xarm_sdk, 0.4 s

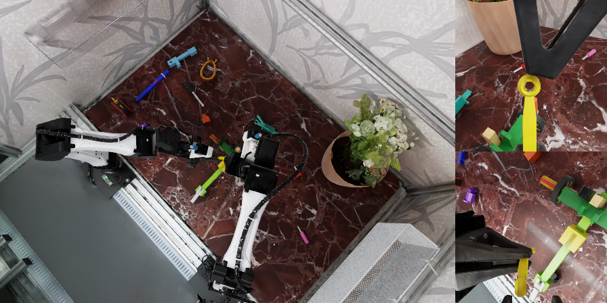R 306 -37 236, -6 58 -81, 45 -71 -54, 25. L 288 11 185, 54 -79 -30, -83 -55 -5, 7. Camera 179 -152 1166, 15 15 -98, 71 -70 0
right.set_servo_cartesian([306.2, -36.6, 236.2, -146.4, -12.5, 24.0])
right.set_gripper_position(227)
left.set_servo_cartesian([288.4, 10.8, 185.2, -170.5, -72.5, -65.6])
left.set_gripper_position(64)

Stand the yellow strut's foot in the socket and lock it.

right.set_servo_cartesian([306.1, -25.0, 233.3, -146.4, -14.5, 23.7])
right.set_gripper_position(220)
left.set_servo_cartesian([288.5, 11.1, 184.7, -170.5, -72.5, -65.7])
left.set_gripper_position(0)
